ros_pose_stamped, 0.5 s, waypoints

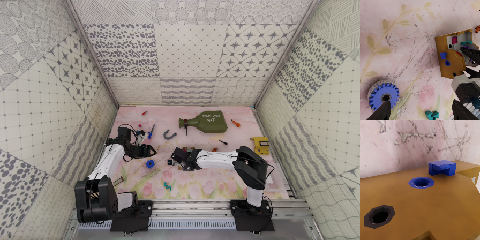R 247 14 40, 49 2 -87, 87 3 49, 53. L 248 228 126, 25 -59 -77, -17 -81 57, 68. Camera -128 62 882, 63 0 -77, 0 -100 0
right_pose: {position: {x: 0.2472, y: 0.0142, z: 0.0396}, orientation: {x: 0.671, y: 0.697, z: 0.184, w: 0.175}}
right_gripper: {position: 0.0534}
left_pose: {position: {x: 0.2481, y: 0.2281, z: 0.1263}, orientation: {x: 0.939, y: -0.044, z: 0.146, w: 0.308}}
left_gripper: {position: 0.0684}

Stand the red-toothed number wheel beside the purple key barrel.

right_pose: {position: {x: 0.2473, y: 0.0121, z: 0.0392}, orientation: {x: 0.671, y: 0.697, z: 0.180, w: 0.177}}
right_gripper: {position: 0.0679}
left_gripper: {position: 0.0689}
